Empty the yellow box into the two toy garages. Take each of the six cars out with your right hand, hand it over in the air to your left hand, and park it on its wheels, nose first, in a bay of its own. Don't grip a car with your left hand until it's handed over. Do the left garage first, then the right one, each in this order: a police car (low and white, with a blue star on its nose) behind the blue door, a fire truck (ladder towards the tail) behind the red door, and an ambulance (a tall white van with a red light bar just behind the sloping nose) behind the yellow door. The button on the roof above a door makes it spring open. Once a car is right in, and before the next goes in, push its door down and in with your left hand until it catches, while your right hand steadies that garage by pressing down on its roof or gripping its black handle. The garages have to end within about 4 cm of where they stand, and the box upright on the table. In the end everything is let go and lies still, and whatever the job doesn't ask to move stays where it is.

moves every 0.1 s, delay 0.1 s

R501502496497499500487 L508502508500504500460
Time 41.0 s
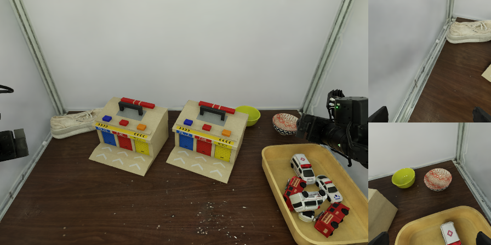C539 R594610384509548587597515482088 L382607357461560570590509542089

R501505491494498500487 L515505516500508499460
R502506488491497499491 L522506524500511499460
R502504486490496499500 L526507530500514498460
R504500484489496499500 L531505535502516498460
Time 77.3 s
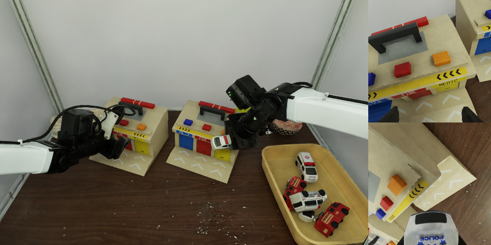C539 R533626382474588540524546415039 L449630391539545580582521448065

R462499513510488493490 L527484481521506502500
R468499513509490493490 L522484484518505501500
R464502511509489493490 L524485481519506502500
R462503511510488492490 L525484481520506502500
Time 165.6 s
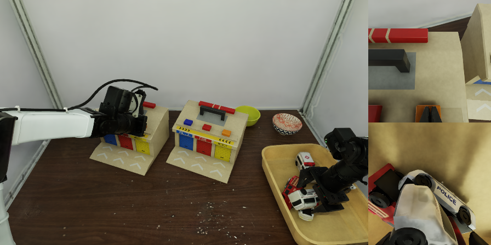C539 R590653351470595512521519404073 L463630410530558575593498464000

L496515495496500503500
L496515495495500503500
L496515494495500503500
L496515494495500503500
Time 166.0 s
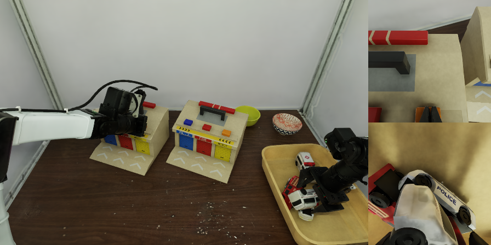C539 R590653351470595512521519404073 L463630411530558576593498464000

L496514495495500503500
L496514495495500503500
L496512495495500503500
L496510495496500502500
L497509495496500502500
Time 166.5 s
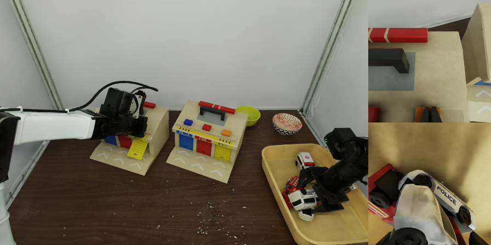C539 R590653351470595512521519404073 L463631411530558575593498464000

L497508496497500502500
L497508496497499502500
L498507496497500502500
L498507496497500502500
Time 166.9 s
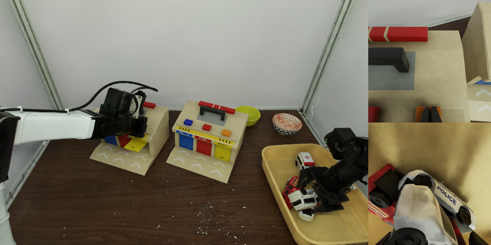C539 R590653351470595512521519404073 L463631410530559575593498464000

L499506496
L499506496
L499506497
L499506496
L499505497
L499506496
L499506496
L499506496
L499506496
L499506496
R500500500500500500460 L499500497
R500500500500500500460 L499494498
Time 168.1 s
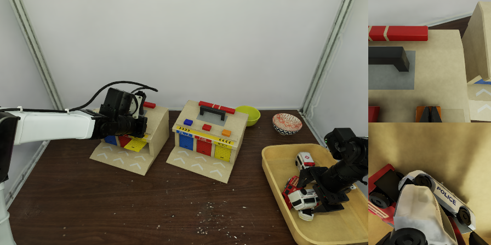C539 R590653351470595512521519404067 L463631410530559575593498464000

R500500500500500500460 L499491498
R500500501500500500460 L500488498
R500500501500500500460 L500486500
R500500501500500500460 L501484500
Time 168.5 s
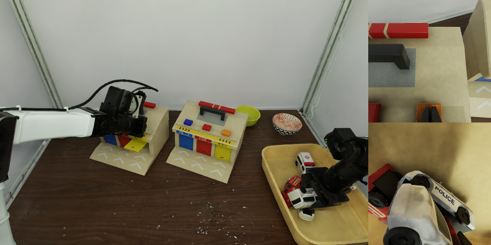C539 R590653351471595512521518404047 L463631410529562573593498464000

L502484501
L502483502503500498500
R499490501 L502483503503500498500
R499481501 L502482503503500498500
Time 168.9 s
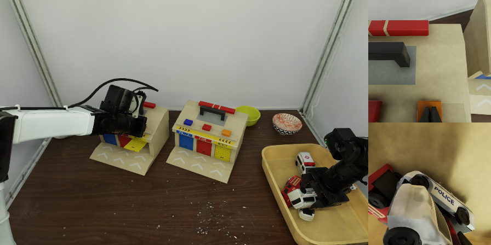C539 R590653351471595511521518404047 L462631409529564572593499464000

R499472501 L502481503503500498500
R499464504 L502481503503500498500
R497458505503500500490 L502478503504500498500
R496458504 L503477503504500498500
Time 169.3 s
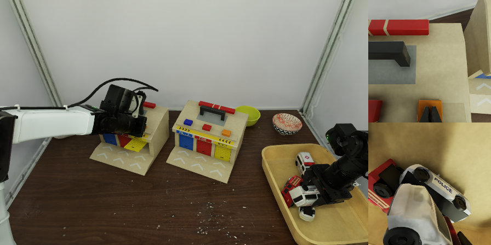C539 R590648351471595510521517404047 L462631409528564571593499464000

R496465501 L503477503504500498500
R495469499 L503475504504500498500
R495473499 L503474504505500497500
R494474500 L503474504505500497500
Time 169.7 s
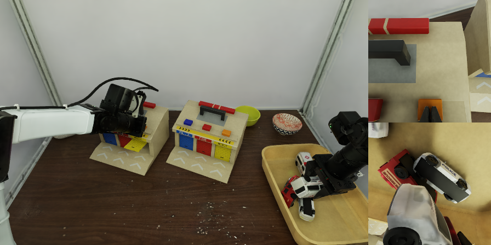C539 R588640351471595509521516404047 L462631409528565570593499464000

R495476502503501500490 L504474505506500497500
R495478502503501500490 L504473505506500497500
R496479502503501500490 L504472505506500497500
R496479503503501500490 L504472505506500497500
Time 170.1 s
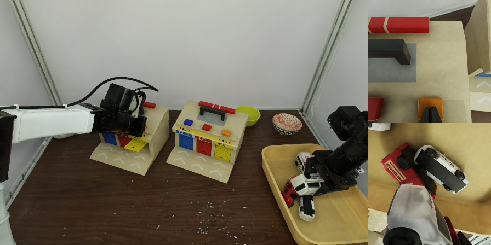C539 R587636351471595509522516404047 L462631409528566570593499464000

R496479504504501500490 L504471505506500497500
R497481504504501500490 L504471505506500496500
R497484504504501500490 L504472506507500496500
R498486504504501501490 L504472506507500496500
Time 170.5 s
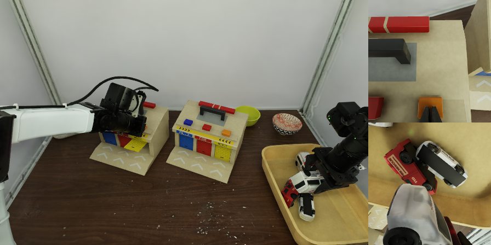C539 R586634351471595509521515404047 L462631409527566570593499464000

R499487504504501501490 L504472506507500496500
R499487504504500501490 L504473506507500496500
R499487505505500501490 L505476506506500496500
R499489505504500501490 L505479508506500496500
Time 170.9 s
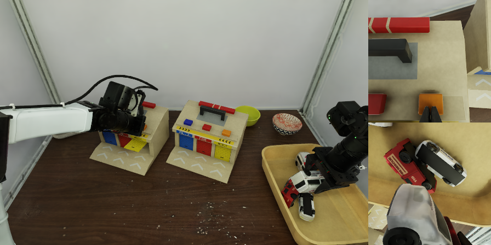C539 R586633351471595509521516403047 L461631407527568568593499464000

R499493503 L508473513510500495500
R499498501 L510470515511500494500
L509470515511500494500
L509472515511500494500
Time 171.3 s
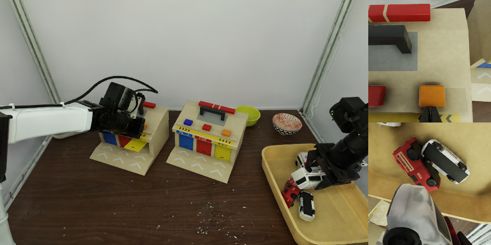C539 R586630351471595512521518404047 L461631406526570567593500464000

L507477512509500495500
L505483508507500496500
L504487505505500497500
L502491503503500498500
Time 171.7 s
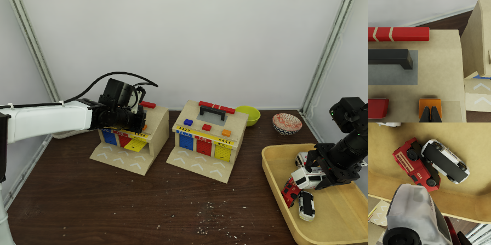C539 R586630351471595512521518404047 L462626409529564572593499464000

L501496501
hold
L500503499
L499503499
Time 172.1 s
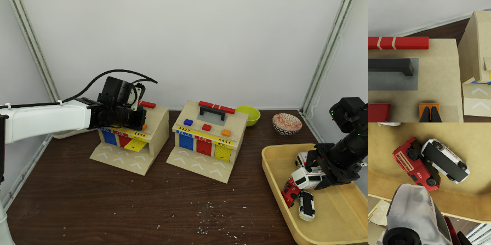C539 R586630351471595512521518404047 L463624410529562573593498464000

L499503499
L499503499
L500503499
L500503499
L500503499
L500503499
L500503499
L500503499
L497492489500500502540
L495481479501501503540
L493479477501501503540
L501484470505504509532
L510501464507507516527
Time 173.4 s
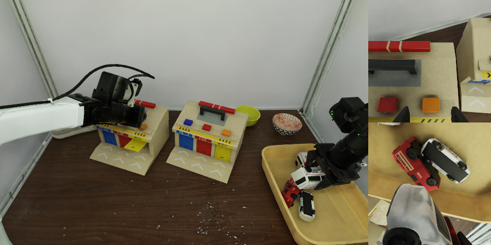C539 R586630351470595511521518404047 L461617407529559575593499465049

R489500499501498500490 L517519458508509524514
R477500499501495500490 L518524458510510528500
R467499498501492500490 L515517464514510528500
R465499498501492500490 L513509468517509527500
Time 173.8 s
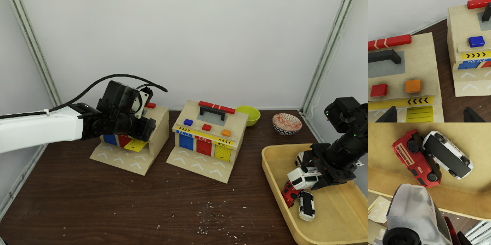C539 R582630351469595511525519405047 L468619394527560576588516455069

R467499500501494499490 L512505469518509527500
R467498502502495499490 L513504469518509527500
R467496504503495499490 L513505468518509527500
R466493507504495500490 L512506468518509527500
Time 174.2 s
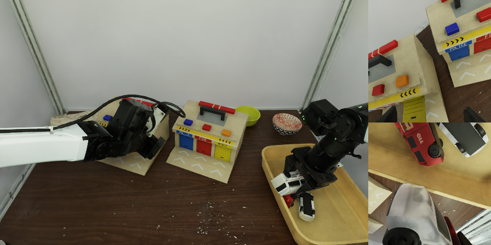C539 R569632348468595504536516408047 L476620382524553581574545449069

R466491508505495500490 L511507468518508527500
R465491508505494500490 L511506468518508527500
R465492507505494500490 L511506468518508527500
R465492507505494500490 L511506467518508528500
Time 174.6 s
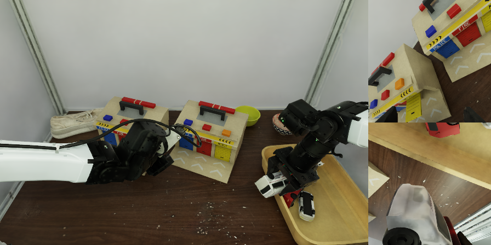C539 R557632347467595502544517412047 L483621372523546586555567450069

R465493508505494500490 L511508467518507528500
R464492508505494501490 L511510467518507529500
R464492508506494501490 L510513468518507529500
R463492507506494501490 L510517468517507530500
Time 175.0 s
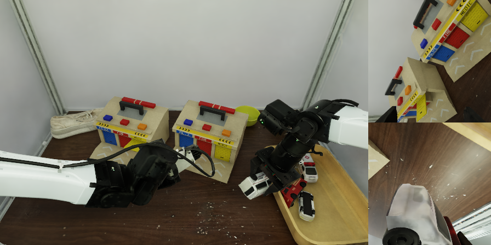C539 R546632347467594499551517416047 L490619361524536590534584457069

R463491506506493501490 L511519468517507531500
R462491506505493501490 L512517467517507531500
R462492507505493501490 L512517466518507530500
R462492506505493501490 L511517466518507531500
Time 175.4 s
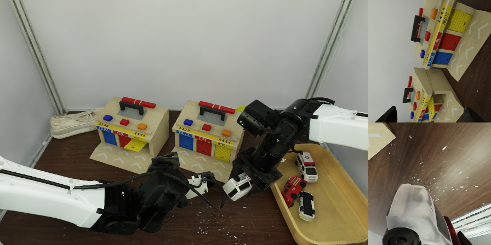C539 R536631346466594498558519420047 L496621352526530592513593466069

R463492505505493501490 L511517466518507530500
R463492505505493502490 L511516467518507530500
R465491505505493502490 L510516469517506529500
R469492506505494502490 L507516472515505527500
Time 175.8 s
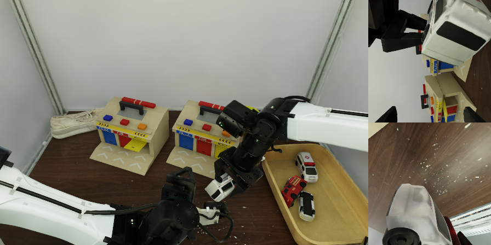C539 R525631345466594496564520426047 L502622341531522593489597481069

R473492505504495501490 L504516477514504524500
R482492505504496501490 L500514485510502519500
R490492505504498500490 L499514488509501516500
R497493504504499500490 L498515489508501515500
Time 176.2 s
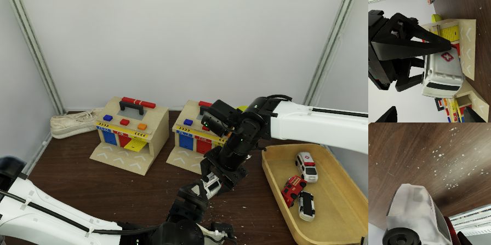C539 R517631346465594495567521429047 L506623335533517593472596492069

R499493504504499500490 L499516488507501515500
R499493504503499500490 L500517487507501514500
R499493504503499500490 L499517488506501513500
R499494503503499500490 L499516489506501513500
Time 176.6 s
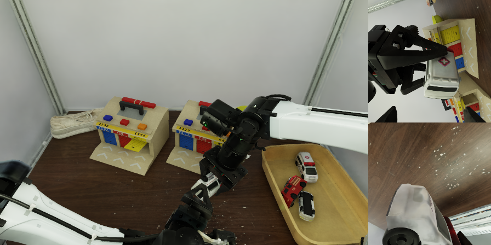C539 R517630346465593495567522429047 L507623332534515593465594497069

R500497502 L499515489506501512500
L499515491505501511500
L498515493504500510500
L496515495503499508500
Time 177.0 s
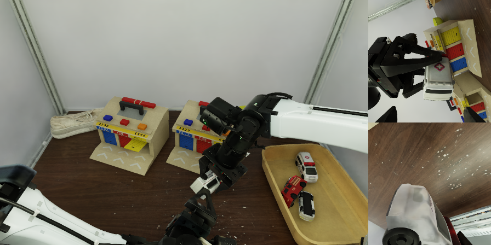C539 R517629347465594497568523430047 L509624329535514592459591502069

L495514496503499507500
L496514497502499507500
L496515497502499507500
L496515497502499506500
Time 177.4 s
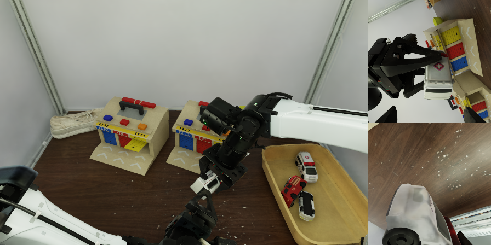C539 R517629347465594497568523430047 L508624329535514593458591502069

L496511498501499505500
L496507499501500503500
L497503500
L497501501
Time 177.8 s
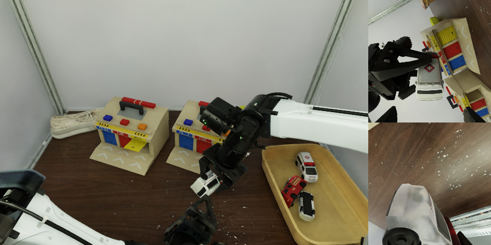C539 R517629347465594497568523430047 L508627328534514593454589503069

hold
L500497501
L501497500
L501497500
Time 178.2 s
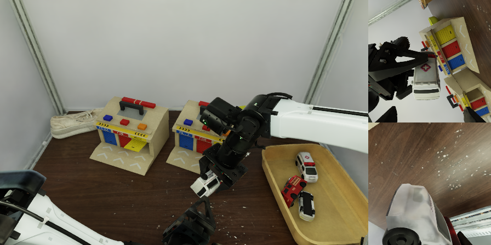C539 R517629347465594497568523430047 L507628328534514593453588504069

L500498500
L500498500
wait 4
L504498510
L508497518498500499500
L509497520
L511498522
L513498519
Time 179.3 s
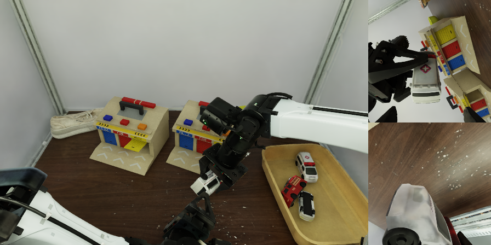C539 R517629347465594497568523430047 L507628332533515593454589503069

L515498516
L514499513
L514501512
L513501511
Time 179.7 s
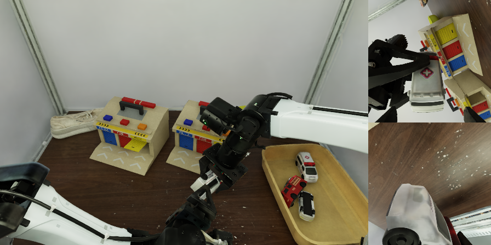C539 R517629347465594497568523430047 L508627336533515593454589502069

L514501512
L513501513
L513500513
L512500510
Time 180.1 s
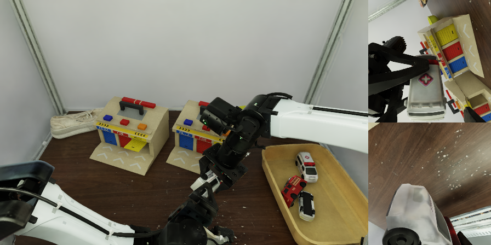C539 R517629347465594497568523430047 L509628338533516593453588502069

L511499508
L511499505
L510499505
L509499505
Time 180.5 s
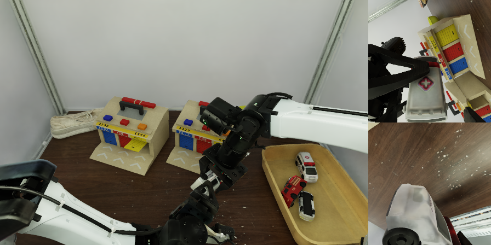C539 R517629347465594497568523430047 L510628339534516593453588502069

L509500505
L507500504
L505500502
L502500501
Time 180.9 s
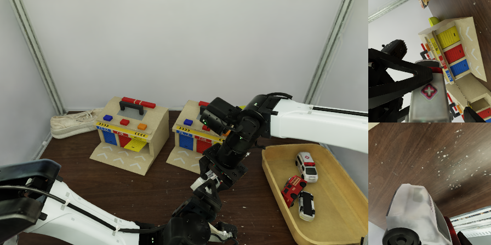C539 R517629347465594497568523430047 L512628340534516593454589502069

hold
hold
L500500500500500500460
L499500500500500500460
